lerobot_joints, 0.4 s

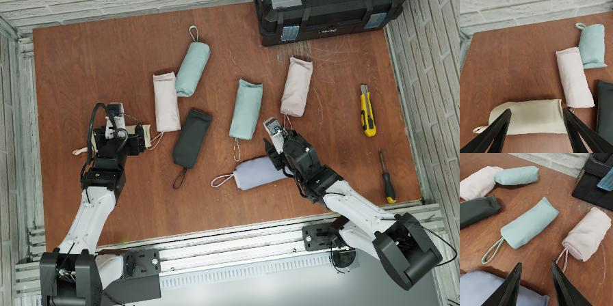R joints 30 70 23 7 7 -2, 291 -161 83, 71 28 -65, 43 -90 9, 46. L joints -11 81 40 -3 -5 1, 370 249 111, 72 -5 -69, -13 -99 -7, 78. Camera 67 4 1193, 17 -3 -98, -15 -99 1
{"right_j1.pos": 30.2, "right_j2.pos": 69.7, "right_j3.pos": 22.5, "right_j4.pos": 7.4, "right_j5.pos": 6.9, "right_j6.pos": -1.7, "right_grip.pos": 49, "left_j1.pos": -10.5, "left_j2.pos": 80.7, "left_j3.pos": 40.0, "left_j4.pos": -3.4, "left_j5.pos": -5.3, "left_j6.pos": 0.7, "left_grip.pos": 83}

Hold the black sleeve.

{"right_j1.pos": 44.0, "right_j2.pos": 69.7, "right_j3.pos": 30.1, "right_j4.pos": -6.8, "right_j5.pos": 10.2, "right_j6.pos": 2.3, "right_grip.pos": 48, "left_j1.pos": -18.6, "left_j2.pos": 88.0, "left_j3.pos": 54.6, "left_j4.pos": -24.4, "left_j5.pos": -8.1, "left_j6.pos": -2.3, "left_grip.pos": 82}
